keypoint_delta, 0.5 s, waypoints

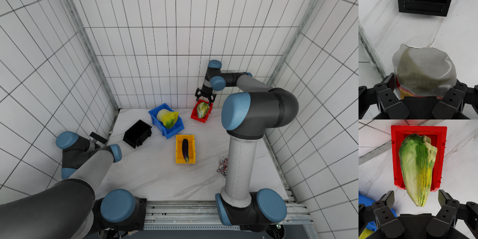R 167 730 788, -13 99 -4, 91 10 -41, 74. L -426 792 406, 14 96 23, 87 -1 -49, 77. Camera 898, 0 76 65, 100 1 0

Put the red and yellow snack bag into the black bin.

R500500499496498504504500501 L565461618549444579563441586
